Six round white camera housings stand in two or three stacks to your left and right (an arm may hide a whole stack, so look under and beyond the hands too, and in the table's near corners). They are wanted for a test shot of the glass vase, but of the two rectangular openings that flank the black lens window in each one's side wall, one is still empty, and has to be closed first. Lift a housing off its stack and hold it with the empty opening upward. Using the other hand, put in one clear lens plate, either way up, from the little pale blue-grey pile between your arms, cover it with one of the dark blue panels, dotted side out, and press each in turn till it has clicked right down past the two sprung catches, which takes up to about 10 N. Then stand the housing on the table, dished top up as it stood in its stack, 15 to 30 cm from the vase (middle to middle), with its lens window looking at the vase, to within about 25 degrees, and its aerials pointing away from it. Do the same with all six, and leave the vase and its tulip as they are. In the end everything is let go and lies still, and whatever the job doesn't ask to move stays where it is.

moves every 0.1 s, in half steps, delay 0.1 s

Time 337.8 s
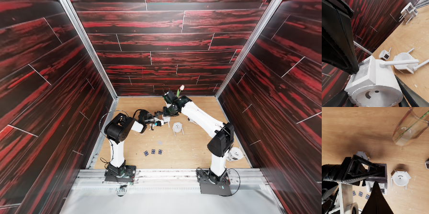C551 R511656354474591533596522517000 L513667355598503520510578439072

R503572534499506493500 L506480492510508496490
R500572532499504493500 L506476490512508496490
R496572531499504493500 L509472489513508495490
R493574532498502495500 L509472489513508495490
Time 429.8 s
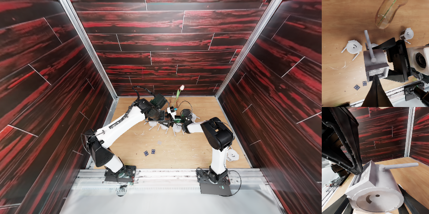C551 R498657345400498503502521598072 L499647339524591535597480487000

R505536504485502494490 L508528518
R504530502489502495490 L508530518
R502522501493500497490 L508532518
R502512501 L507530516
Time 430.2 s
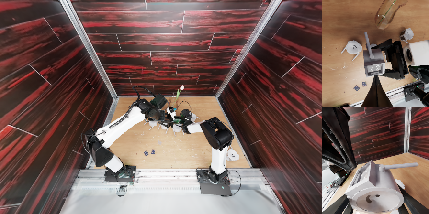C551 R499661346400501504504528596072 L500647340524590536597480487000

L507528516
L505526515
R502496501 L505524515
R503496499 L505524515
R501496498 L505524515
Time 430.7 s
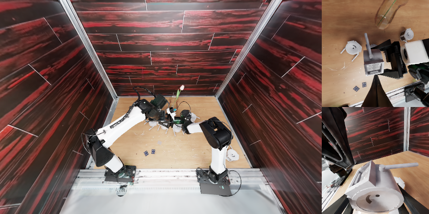C551 R499662346400501505505528596072 L500648340524590536597480487000

R501496498 L504522512
R499496497 L502512505
R498496499 L501502503
L502498501
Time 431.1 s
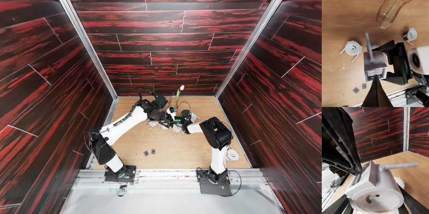C551 R499661346400501505505528596072 L500651342523591535597481488000

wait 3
L501500503
L500500504
L501498509
L503496514
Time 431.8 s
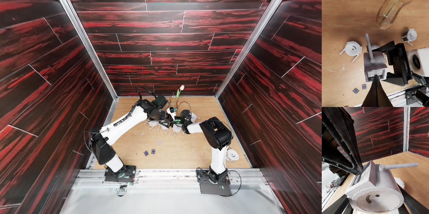C551 R499661346400501505505528596072 L500651342522591535597481488000

L503500514
L503500514500502500500
R501496498 L503504514
R501496498 L502508516501500503500
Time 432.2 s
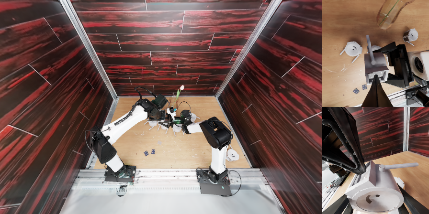C551 R499662346400501505505529596072 L500652343522591534597481488000

R501494498 L501510518
R499492497 L502508516
R499490497 L500506515
R499490497506498502490 L499506513
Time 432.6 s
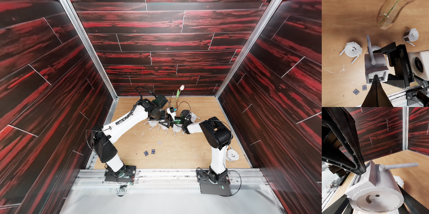C551 R499663347400502506506530595072 L500653344522591534597481488000

R499490497 L499506513
R499490497 L499506513
R499490497 L499506513
R499490497 L499506513
R499492497 L499504508
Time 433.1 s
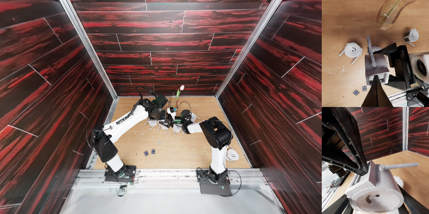C551 R500662347400501506506529595072 L501653345522591534597481488000

R497492497 L498500504
R497494497 L498500504
R497494497 L498500504
R497494497 L498500504
R497494497 L498514510
R499494497 L498530516501498503500
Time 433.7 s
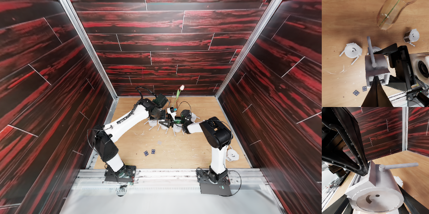C551 R500662347400501506506529595072 L501653345522592534597481488000

R499494497 L498542521
R498494495 L496552524
R497490492504496502490 L496550520
R495484487507494503490 L496552520
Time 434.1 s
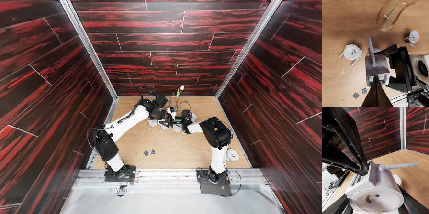C551 R500665348400503509510533594072 L501656347523591535597481487000

R493476484511492505490 L497552518
R494474483513490505490 L497554518497496503500
R493470480515488506490 L496552516494496504500
R492466477517488507490 L495554513494498504500
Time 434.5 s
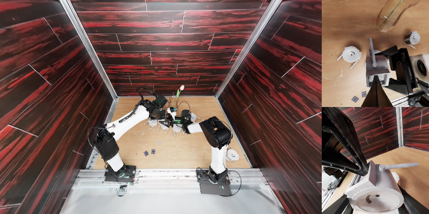C551 R501667350401506512513536593072 L501657349524590536597480487000

R489462474519486508490 L495554513494498504500
R490458472520486508490 L495556513496498505500
R488456471521484511490 L495560513496498505500
R489454469523484512490 L495558511496498505500
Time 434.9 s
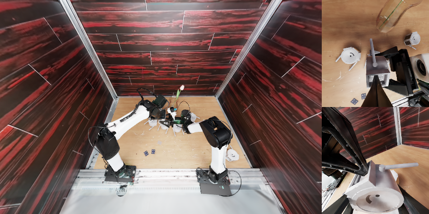C551 R501668351401507514515538591072 L502659350525590536597479487000

R488452467525482512490 L494556508493496506500
R486446466525482512490 L493550506493496506500
R486444466527480513490 L493548506493496506500
R487442464527480513490 L494548504493496506500
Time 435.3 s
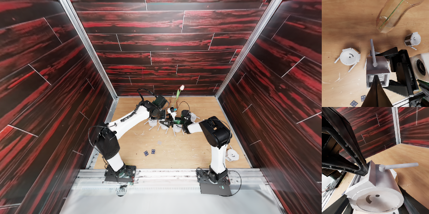C551 R502669351401508514516539591072 L502660351525590536597478487000

R487442464527480513490 L494548504493496506500
R485442463527480513490 L492548503493496506500
R485442463527480513490 L492548503493496506500
R485442463527480513490 L492548503493496506500
R485442463527480513490 L492548503493496506500
R485442463527480513490 L492548503493496506500
R485442463527480513490 L492528494493496506500
R485442463527480513490 L492508488493496508500
R485442463527480513490 L491488479493496508500
R485444463525480512490 L490472472493498506500
R487454464520480508490 L492466462496494516500
R491464470515484506490 L494460457498490525500
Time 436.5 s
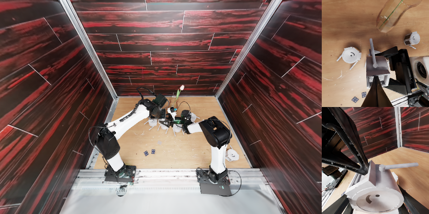C551 R500665349401503511511532594072 L501656348522591534597481487000

R493472480509490504490 L495452455501486530500
R497488490 L496452457503484534500
R498508499 L487456447498494525500
R500522506491504496490 L479452435495506517500
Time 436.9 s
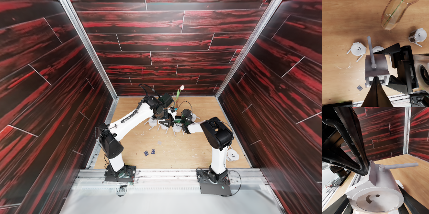C551 R499658345400498502502522598072 L501649342506593535600497491000

R502530516487508495490 L465476423492518510500
R510534528483514493490 L458496414491526507500
R513534536481518492490 L452508407490530504500
R511532532483516493490 L458518407488534504500
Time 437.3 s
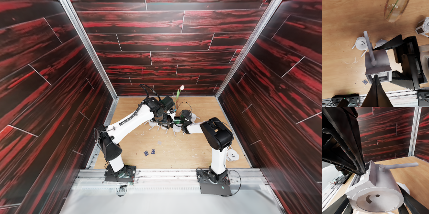C551 R497658341400498496495521598072 L497649336504594534599502484000

R515528538485518494490 L455536399480538507500
R513522536488518497490 L459548399477538508500
R506520517490510498490 L468544409481538503540
R495516502494502498490 L474538416486540498540
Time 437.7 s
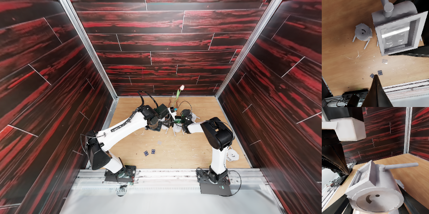C551 R500660346400500505505526597072 L488659324500597524594508468015

R494510493 L478534422486538497533
R495506491 L477538424486538497510
R499502493 L479542424484538496505
R499502493 L478544426484538496500
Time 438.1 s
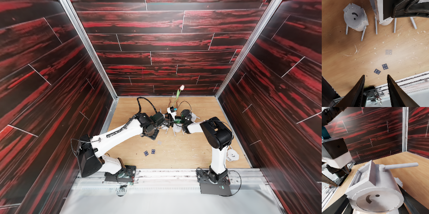C551 R500661347400501506506528596072 L483667315500598518588508453049

R499500493 L480546427484538496500
R498500495 L482548428484540496500
R498500495 L483548430484538496500
R498500495 L482552432484538496500
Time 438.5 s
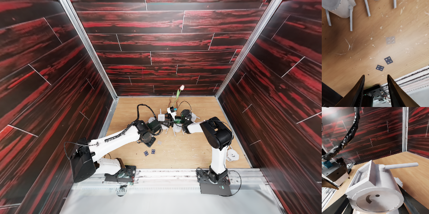C551 R500661347400501506506527596072 L477678307499599511578508438049

L483556435484538496500
L485554437485538494500
L491550449487534495500
L500540459488530493500
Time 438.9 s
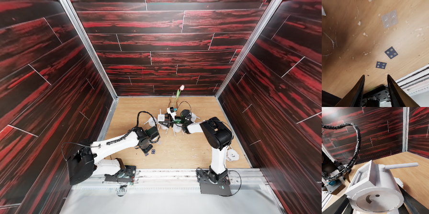C551 R499661346400501506506527596072 L472688300496600505567506426049

L505532466490524492500
L505528467490522494500
L502524468489518495500
L503520471489514495500
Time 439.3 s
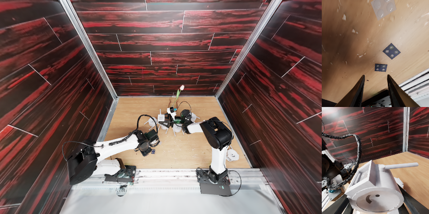C551 R499661346400501505505527596072 L472694298497600504560505420049

L502518473491510496500
L502516473491506496500
L502516473491506496500
L502516473491504496500
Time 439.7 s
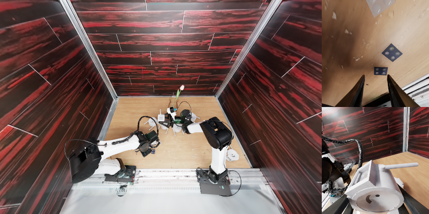C551 R499661346400501505505527596072 L472697298498600504558504419049

L501514472491504496500
L501508472491504496500
L501502472491504496500
L501500472491504496500
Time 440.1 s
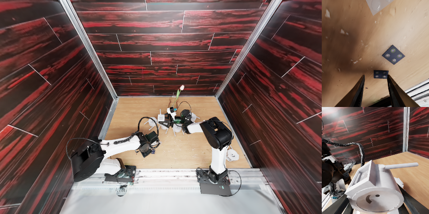C551 R499661346400501505505527596072 L472698298498600504558504418049

L501500472491504496500
L499500471491504496500
L499498476493502497500
L500494485
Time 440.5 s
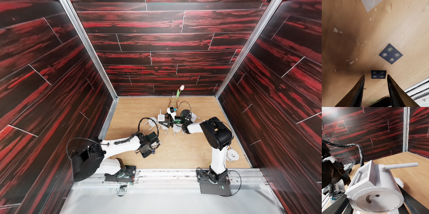C551 R499661346400501505505527596072 L472699296499600501557501418049

L499492491
L497496497
L496498498
hold
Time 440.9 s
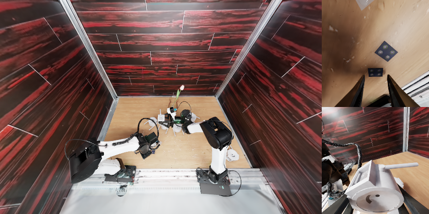C551 R499661346400501505505527596072 L473698295500600500556500417049

hold
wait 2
L499504502
L498510504
L498514504
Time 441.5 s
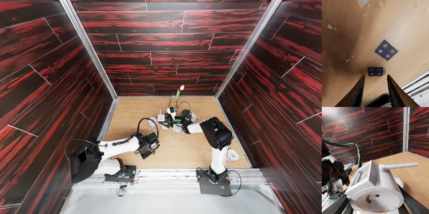C551 R499661346400501505505527596072 L472698294500600499556500417049

L501518503
L504518506
L504518506
L504516506
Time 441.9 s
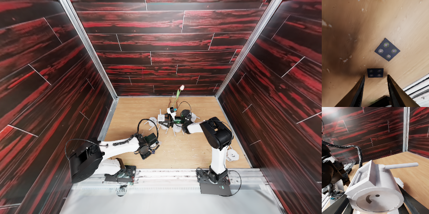C551 R499661346400501505505527596072 L472700294500600499556500417049

L504512506
L504510506
L502508505
L503508503
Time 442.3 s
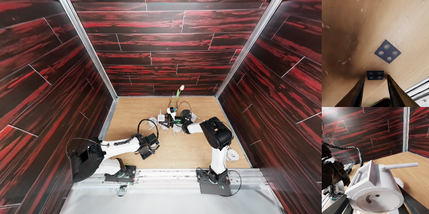C551 R499661346400501505505527596072 L472701294500600500556500417049

L501506503
L501506503
L501506503
L501506503
L501506503499500502476
L501506503499500502476
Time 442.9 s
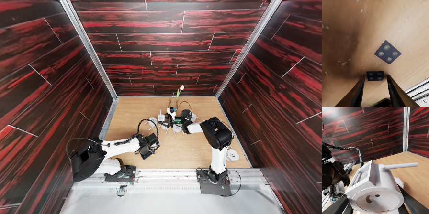C551 R499661346400501505505527596072 L472701294500600499556499417037

L501504503499500502487
L499504502499500502493
L499504502499500502493
L499504502499500502493
L499504502
L499504502
L499504502
L499504502
L499504502
L499504502
L499504502
L499504502
L503468508504492502490
L506434511505486498490
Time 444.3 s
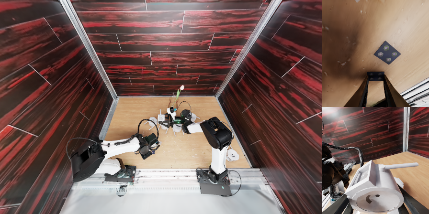C551 R499661346400501505505527596072 L472701294500600499556499417032

L520398530510472496490
L533376546517460490490
L536378556518452492490
L529386557515448495490
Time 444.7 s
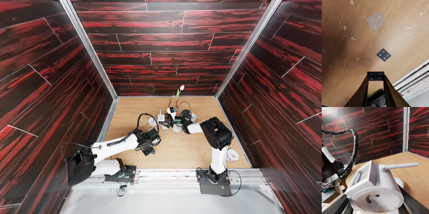C551 R499661346400501505505527596072 L479684301507600507568500426032

L529392561514446497490
L531396567514444497490
L533402572514444497490
L532404576515444495490
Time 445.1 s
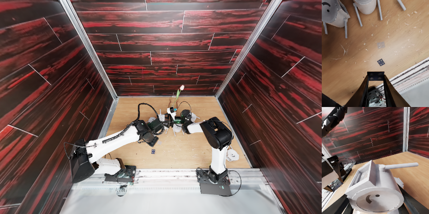C551 R499661346400501505505527596072 L487667311510598516584501445032

L534406581517444496490
L535406583517444496490
L535412588517442496490
L533418593517442496490
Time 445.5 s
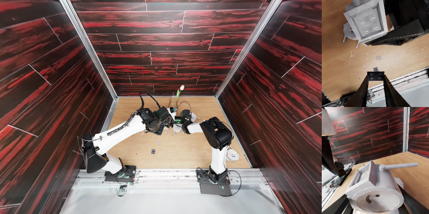C551 R499661346400501505505527596072 L497652324510596526595499468032

L518452583514450497490
L505482567511460500490
L494502547507470503490
L496502542508476501490
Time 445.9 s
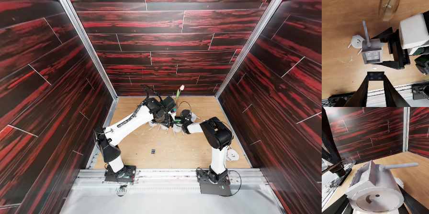C551 R499661346400501505505527596072 L501647334506595531599498487032

L500494537511482500490
L500496532509486499490
L501498530510490497490
L499504530509492499490
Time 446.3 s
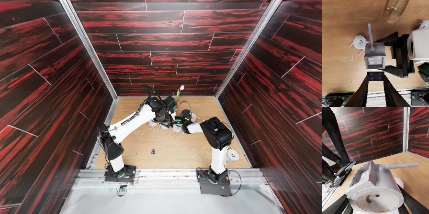C551 R499661346400501505505527596072 L501648337504595532600499493032

L499508530509494499490
L498514527506496500490
L496514524506496502490
L497508523506496500490
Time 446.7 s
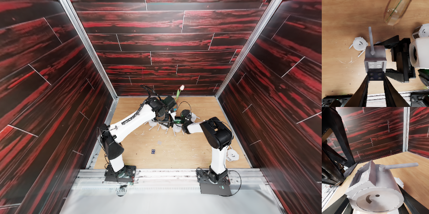C551 R499661346400501505505527596072 L501650339504594534600498494032

L499504519506498502490
L498504516
L498502514
L498502514
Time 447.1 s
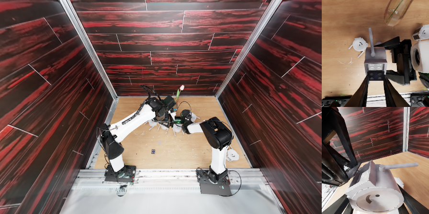C551 R499661346400501505505527596072 L501650339504594534600498494032

L498502514
L498500514
L498498510
L500496506
L501494503
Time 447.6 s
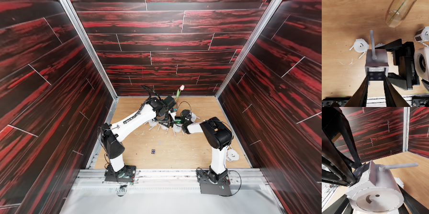C551 R499661346400501505505527596072 L500651341502594535600499496032

L501494503
L502496501
L502496501
L502496501
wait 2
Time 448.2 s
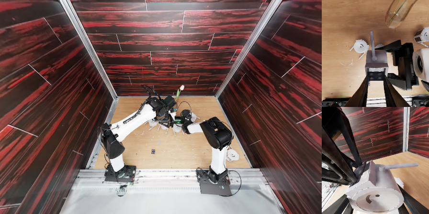C551 R499661346400501505505527596072 L501650341503593536600499495032

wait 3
L500502500
L500502504
L500502504
hold
hold
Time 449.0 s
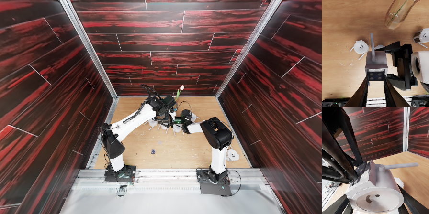C551 R499661346400501505505527596072 L501650342503593536600499495032

hold
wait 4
L501500498498500499514
L501500498498500499507
hold
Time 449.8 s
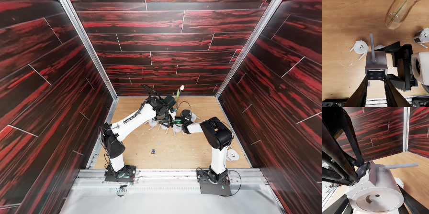C551 R499661346400501505505527596072 L501650342503593536600499495042

hold
hold
hold
hold
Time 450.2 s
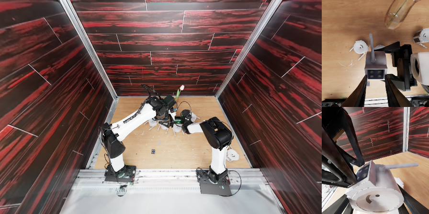C551 R499661346400501505505527596072 L501650342503593536600499495039

L502500501
L501498503
L501498503500500500461
L500498500500500500461
L500498500500500500485
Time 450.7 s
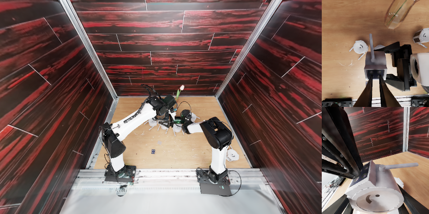C551 R499661346400501505505527596072 L501650342503593536600499495000

hold
hold
hold
hold
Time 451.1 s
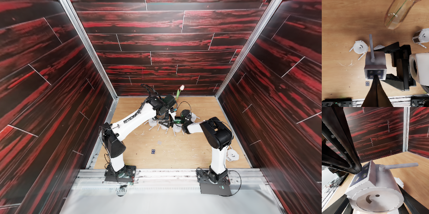C551 R499661346400501505505527596072 L501650342503593536600499495000

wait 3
L502502501
L501506503
L501508503
L498510504
L498512504
L500516504
L500520504
L500524504
L500528506
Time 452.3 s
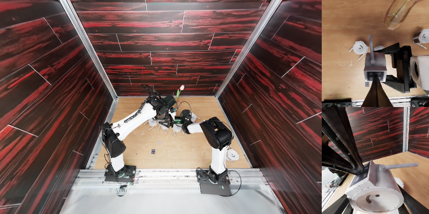C551 R499661346400501505505527596072 L501651343503593536600498495000

L501534509
L501542513500506485500
R499494502 L504550517499512470500
R498484499507498505490 L504550517500510474500
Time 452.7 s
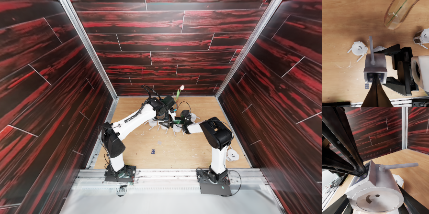C551 R500665346400504507508533594072 L501655344510593536599492493000

R498470499512496507490 L505548519501508483500
R497466497514496508490 L502554520
R496466494516494509490 L499566519
R492466488517492507490 L495564513496500505500
